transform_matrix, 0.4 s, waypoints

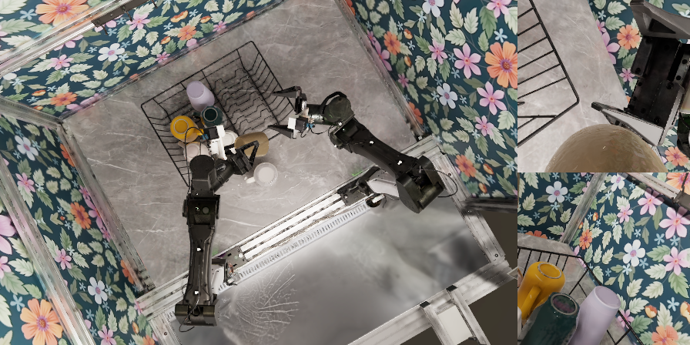R 351 -104 274, 55 84 0, 72 -47 51, 95. L 298 12 295, 29 -87 -39, -39 -48 78, 67. Camera 170 44 1216, 5 -2 -100, -48 -87 0
right matrix: -0.427 0.720 0.547 0.351 0.274 -0.473 0.837 -0.104 0.862 0.507 0.005 0.274; gripper: 0.095
left matrix: 0.871 -0.393 0.294 0.298 0.076 -0.484 -0.872 0.012 0.485 0.782 -0.392 0.295; gripper: 0.067

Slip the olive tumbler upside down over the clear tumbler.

right matrix: 0.062 0.662 0.747 0.376 0.319 -0.723 0.613 -0.166 0.946 0.201 -0.256 0.274; gripper: 0.096
left matrix: 0.697 -0.638 0.327 0.235 -0.305 -0.676 -0.670 0.056 0.649 0.367 -0.666 0.288; gripper: 0.026
